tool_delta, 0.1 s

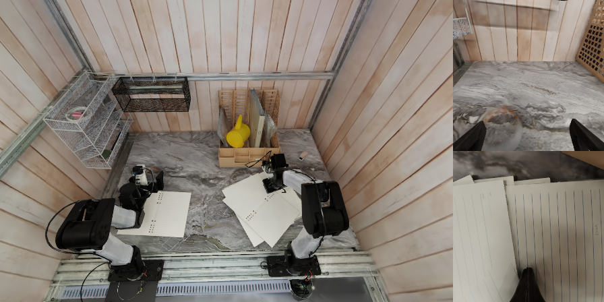R 206 856 478, -8 95 31, 94 -3 33, 0. L -359 770 502, 8 18 98, 100 -7 -7, 93. Camera 879, -1 77 64, 100 1 0

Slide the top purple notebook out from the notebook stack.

R484482500502496502500 L500500500
